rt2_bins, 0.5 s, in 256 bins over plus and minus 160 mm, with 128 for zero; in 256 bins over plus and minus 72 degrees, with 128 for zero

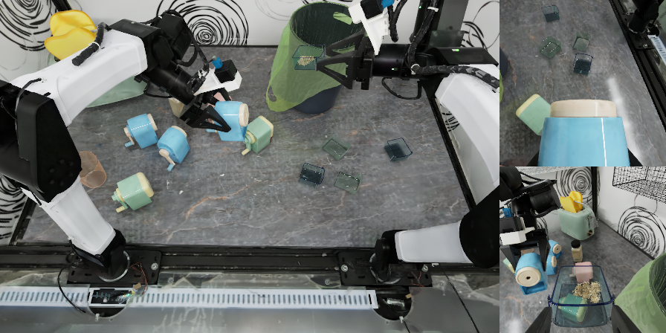R 337 -150 307, 37 89 -27, 90 -41 -12, 53. L 280 50 196, -18 -76 -63, -98 18 7, 57. Camera -129 -1 703, 49 0 -87, 1 -100 0

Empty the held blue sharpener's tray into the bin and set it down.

0 165 113 148 129 139 115 118 107 153 103 134 127 139 145
